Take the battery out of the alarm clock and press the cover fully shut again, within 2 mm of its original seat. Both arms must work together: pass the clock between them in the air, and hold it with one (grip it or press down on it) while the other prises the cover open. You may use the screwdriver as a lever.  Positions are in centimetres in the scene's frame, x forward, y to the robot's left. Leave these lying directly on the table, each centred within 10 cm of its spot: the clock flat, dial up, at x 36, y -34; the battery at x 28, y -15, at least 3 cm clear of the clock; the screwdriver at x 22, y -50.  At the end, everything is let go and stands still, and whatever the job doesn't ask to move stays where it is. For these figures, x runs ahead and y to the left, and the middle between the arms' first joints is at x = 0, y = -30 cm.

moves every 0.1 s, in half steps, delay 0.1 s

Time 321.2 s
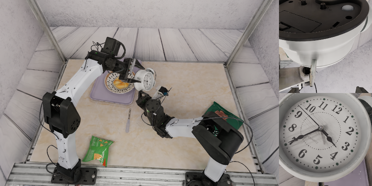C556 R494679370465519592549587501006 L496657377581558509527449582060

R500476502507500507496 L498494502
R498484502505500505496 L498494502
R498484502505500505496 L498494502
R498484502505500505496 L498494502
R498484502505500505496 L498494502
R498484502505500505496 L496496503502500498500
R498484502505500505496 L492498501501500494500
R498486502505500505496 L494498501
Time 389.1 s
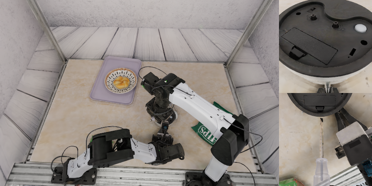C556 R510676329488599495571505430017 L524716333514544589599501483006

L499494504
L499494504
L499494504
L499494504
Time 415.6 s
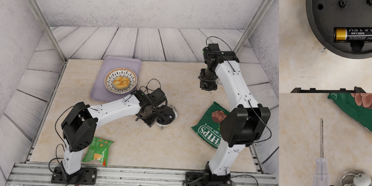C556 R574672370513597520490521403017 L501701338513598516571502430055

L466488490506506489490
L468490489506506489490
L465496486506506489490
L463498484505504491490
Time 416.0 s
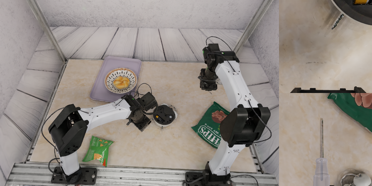C556 R574672370513597520490521403017 L492705335513598515570501428055

L469498487506504491490
L481498493508504490490
L481504493506504491490
L483506495505502491490
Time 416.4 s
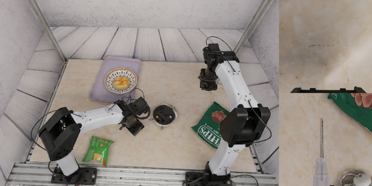C556 R574672370513597520490521403017 L485709331512598514569502427055

L486508498506502491490
L487510498506502491490
L492508499506502491490
L496506503506502491490
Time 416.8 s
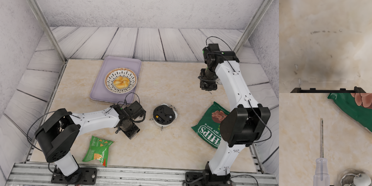C556 R574672370513597520490521403017 L480714329512598513568501427055

L503502506506502491490
L507498507506502491490
L512498508506502491490
L512502508506502491490
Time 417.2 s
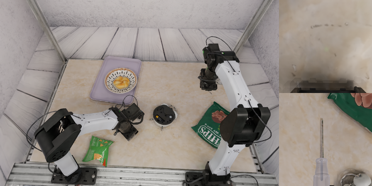C556 R574672370513597520490521403017 L479717329513598514568501427055

L509500506505500493490
L507496505503500495490
L507494505503500495514
L505494503501500496511
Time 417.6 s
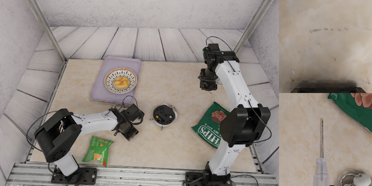C556 R574672370513597520490521403017 L480718330515598515568501427058

L505494503501500496508
L504494501
L504494501
L504494499
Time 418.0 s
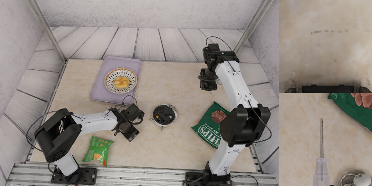C556 R574672370513597520490521403017 L480718330515598515568501427066

L504494499
L504494499
L504470501
L507444503
L509416505504500499479
L514392510508498497479
L529418515518490501489
L533456516525482506500
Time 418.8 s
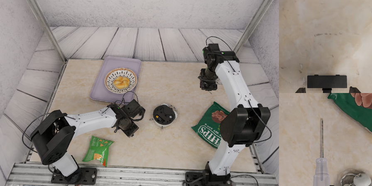C556 R574672370513597520490521403017 L482707332517597518569502427046

R476500492500490500490 L544492517532472509500
R450500482498482502490 L551508524536466508500
R428500470496474503490 L558506532541464501500
R412496461495468505490 L565496535546464494500
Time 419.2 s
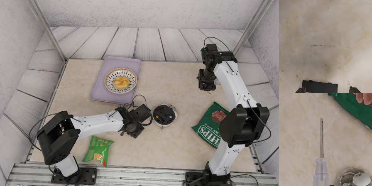C556 R569673369512597519495520402017 L488710331507595530574515434046

R426486462497472505490 L557486535543468488500
R433480455499472504490 L556482531542470485500
R434482447497472505490 L557482526542470483500
R438486446495472505490 L555480523538472483500
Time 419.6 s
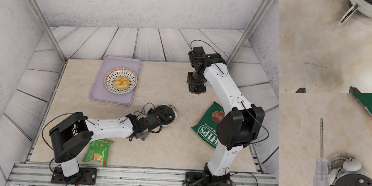C556 R556673365507598519508518402017 L495712333505588547581524446046

R435486442495470505490 L560480516539474481500
R436490438494470503490 L559478514541474479500
R443490439494472503490 L553478511537476479500
R442488433494470503490 L554478507538476475500
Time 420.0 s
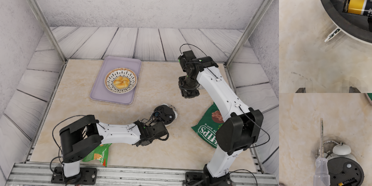C556 R545673358502599517522516404017 L503713332505580559586526457046

R443488431492468503490 L554476505540476473500
R449490432492470503490 L551474501536478473500
R449492428492470503490 L552474495538478471500
R452492421492468503490 L552470493537478469500
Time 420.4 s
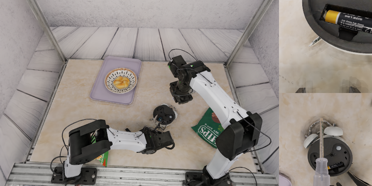C556 R535673351498599514536514408017 L509713331507571570591524467046

R457492426492470503490 L548472494535480469500
R458490422492468503490 L547472490535482469500
R459492418492468503490 L544472486535482467500
R466494421492470501490 L540470487533482468500
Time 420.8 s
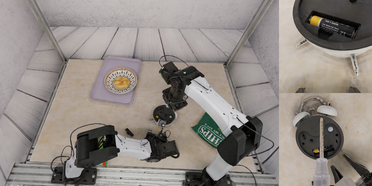C556 R527673341495599510550511414017 L515713328510561579595517475046

R467494416490468502490 L538472487529484469500
R471494414490466502490 L535474492529486469500
R476496419490470502490 L530476495526486473500
R464490435487470506490 L528486509522490478500
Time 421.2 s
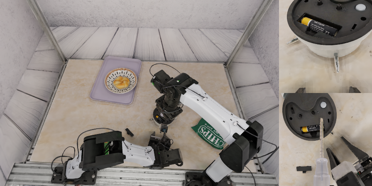C556 R519673330493600505563509423017 L519713325512551585598509480046

R454486455482472511490 L527490524519490480500
R462486470484476511490 L523488524516492485500
R466496494486484511490 L517488527512494490500
R478506504485488509490 L514486532511494492500
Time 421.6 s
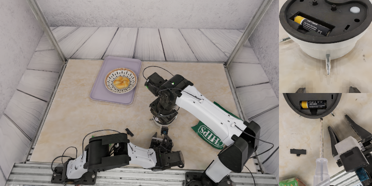C556 R513672327487599499570508429017 L522715326514547587598504482046

R482506513485492509490 L512486532511496494500
R484506515487494508490 L511490529510496496500
R490502510489494506490 L510492521508498497500
R496504501492494503490 L509494519508498499500
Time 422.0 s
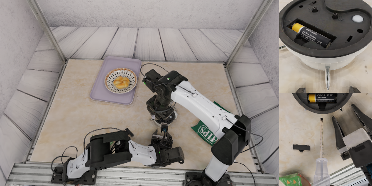C556 R509673330483598494571507430017 L522715330514546588599502483046

R503506495494494503490 L508494521508498499500
R507510495496496501490 L508498523506498499500
R510514496 L506498523506498499500
R510516496 L508498523506498499500
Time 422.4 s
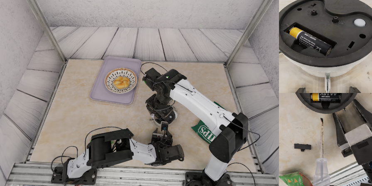C556 R509674331483598493572507431017 L523716332514545588599502484046

R508512497 L509496517
R507508495 L508496511
R505504493 L509492506
R505504493 L509492505
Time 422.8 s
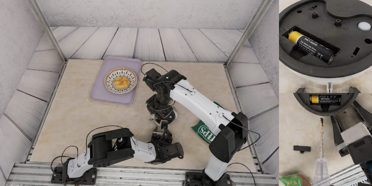C556 R510675331483598492572507431017 L523716334513544589599503484046

R507504493 L507492505
R507504493 L507492505
R506504491 L507494505
R506504491 L507494505
R506504491 L507494503
R505502491 L507494503
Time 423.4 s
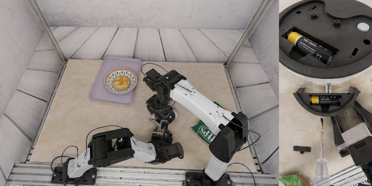C556 R510676331483598492572507431017 L523716334514544589599503484046

R505502491 L507494503
R505500493 L505494505
R505500493 L507494505
R505500493 L507492503
R505500493 L507492503
R505500493 L505492503
R505498493 L505492503
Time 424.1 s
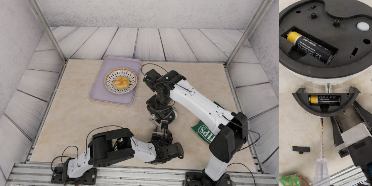C556 R510676331483598492572507431017 L523717334514544589599503484046

R505498495 L505492503
R503496495 L505492503
R503496495 L505492503
R503496495 L505492503
R503496495 L505494503
R503496495 L501496504
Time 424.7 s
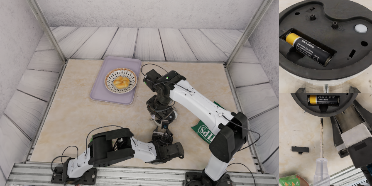C556 R510676331483598492572506431017 L524716335514544589599502484046

R503496495
R503496495 L496498503
R504496497 L496498503
R504502499 L496498503502498500460
R504508501 L496498503502498500460
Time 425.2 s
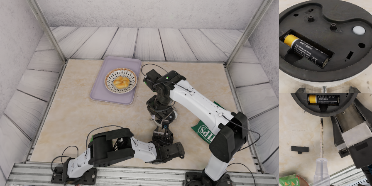C556 R510676331483598491572506431017 L524716335514543589599501484035

R505512503 L498500500502498500476
R503512508 L498500500500500500494
R499508508 L498500500500500500494
R498508511 L498500500500500500495
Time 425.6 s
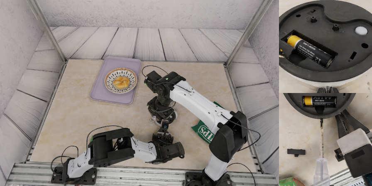C556 R512679331485598489572504431017 L524716335514543589599501484006

R498508511
R498506511
R497502509
R495496507
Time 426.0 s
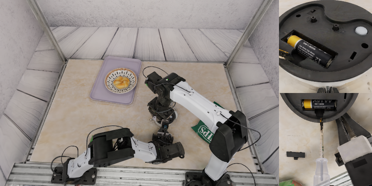C556 R512681331484598490572504431017 L524716335514543589599501484006

R495496505
R497496505
R497496505
R497496505
R496496503
R496496503
R496496503
R498496502
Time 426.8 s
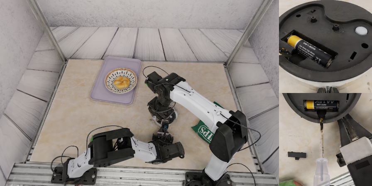C556 R512681332484598490573505431017 L524716335514543589599501484006

R498496502
R498496502
R498496502
R498496502
R498496502
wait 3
R500504502
R501510504500502502490
R503514506
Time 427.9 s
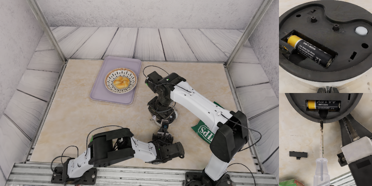C556 R512681332483598491572506431017 L524716335514543589599501484006

R503516508
R504514510
R501516508
R503518508
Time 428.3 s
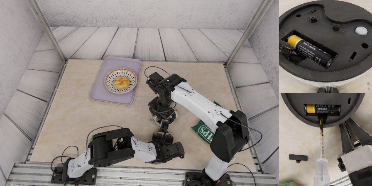C556 R513683333483598491572507431017 L524716335514543589599501484006

R503518508
R503518508
R501518508
R503520508
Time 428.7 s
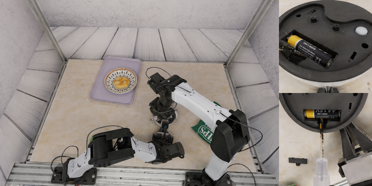C556 R513685334482598491572507430017 L524716335514543589599501484006

R503524508
R504530510
R504534511
R506538511
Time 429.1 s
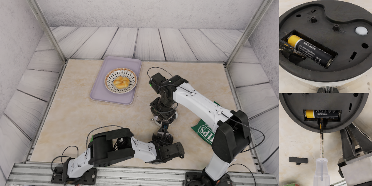C556 R514686334480598492571509431017 L524716335514543589599501484006

R506540511
R508544511497500494490
R510548510495500495490
R500500500500500500490
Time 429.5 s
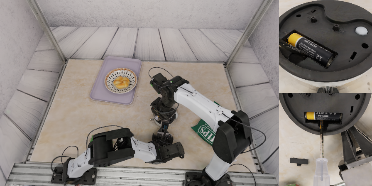C556 R514686334479597492571510431017 L524716335514543589599501484006

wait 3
R498502502
R498506502501500496490
R498508502505502493490
R496512501506502491490
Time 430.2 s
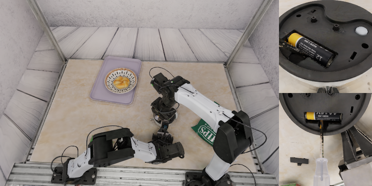C556 R514686334478597492572510431017 L524716335514543589599501484006

R494516499508502486490
R494518499509502484490
R493522497511504482490
R493524497511504482490
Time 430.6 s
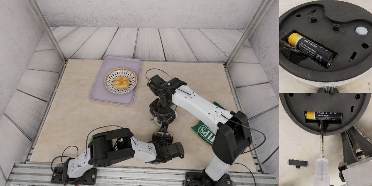C556 R513687333484599496573509432017 L524716335514543589599501484006

R496524499511506480490
R496524501509506480490
R496526503511506480490
R496530503510506478490
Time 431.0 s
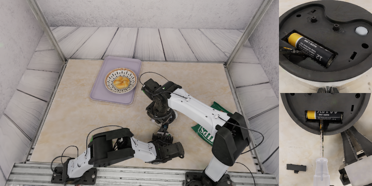C556 R511688332491600502573508432017 L524716335514543589599501484006

R496534503510506478490
R497536505510506478490
R499538506510508478490
R499538506510508476490
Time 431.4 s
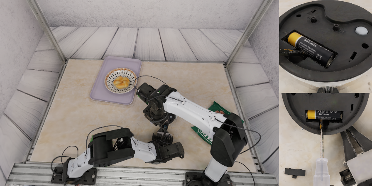C556 R510688331497600507574507433017 L524716335514543589599501484006

R499540506510506474490
R499540508510506474490
R499540508510506474490
R502538510510506474490
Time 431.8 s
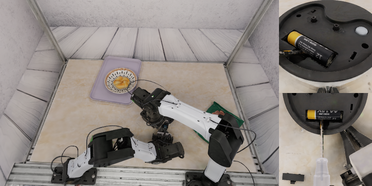C556 R508690330505599512574504433017 L524716335514543589599501484006

R502538510510506474490
R502536510512506474490
R502534510510506474490
R499526506511504480490
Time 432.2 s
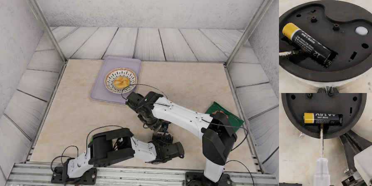C556 R508693331515597517573501432017 L524716335514543589599501484006

R501524506507504483490
R503522506505504485490
R503520508504504487490
R505520507504504489490
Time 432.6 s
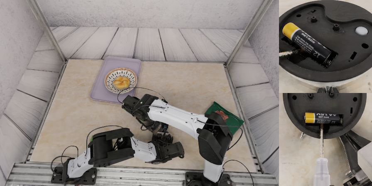C556 R507693330518596520573500432017 L524716335514543589599501484006

R505520507502504489490
R505522507502504489490
R500500500500500500490
hold
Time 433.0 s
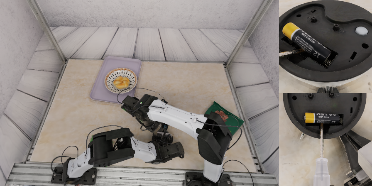C556 R507693330518596520573500431017 L524716335514543589599501484006

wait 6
R495490493498500500490
R491480485496502503490
R488470480494502503490
R487462474492502503490
R491454469492502503490 L500500500500500500525
R494448467493502505490 L500500500500500500525
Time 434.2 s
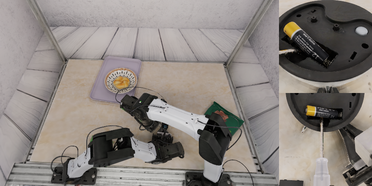C556 R505690329516597518573500432017 L524716335514543589599502484009

R512444476495500505490 L502500500500500500518
R530438487497498505490 L504498499
R553450511501494504490 L503486485
R569466533505490503490 L503472471
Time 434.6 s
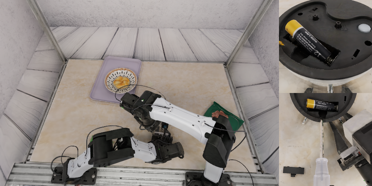C556 R506681326511598517574504433017 L523716335512544589599504484030

R570484542506488499490 L502464465
R570496542508484497490 L500454465499500496540
R565498547510480496490 L495452472498500498540
R572496550514478498490 L486454478496500503522
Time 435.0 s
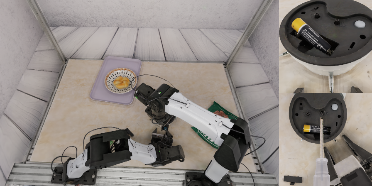C556 R518680333510598519576505435017 L522713331512546588598505483069

R552492542514482498490 L491466485
R554492539515482495490 L489480494491504508500
R560494540517482493490 L482494503486506513500
R576498541517482491490 L478498512481510518500
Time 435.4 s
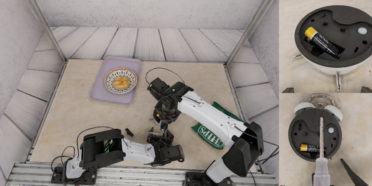C556 R527679338507597525580509441017 L519709329511549587598509483071

R563494536515486491490 L482496511486508513500
R561492534517484491490 L476500514483510517500
R565494533518482489490 L471506511481512520500
R581498532518484487490 L466508514478514522500
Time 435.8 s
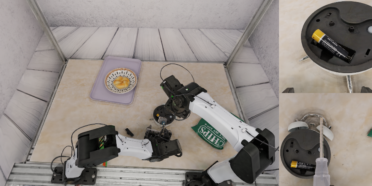C556 R538679341509595530583509446017 L515708332509557582597515479071

R564494529516488487490 L473504511483512517500
R562492528518486487490 L475504506480514516500
R567496525517484483490 L472506503478516516500
R583498522519484480490 L465506506475516519500
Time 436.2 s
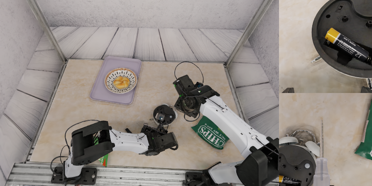C556 R550679344511593535586508450017 L510709335507565576594521473071

R565492521517488483490 L474502505480512514500
R555508513518488476490 L470504501476516514500
R554528505519488470490 L463506496473520517500
R552536497517490471490 L463504498472518515500
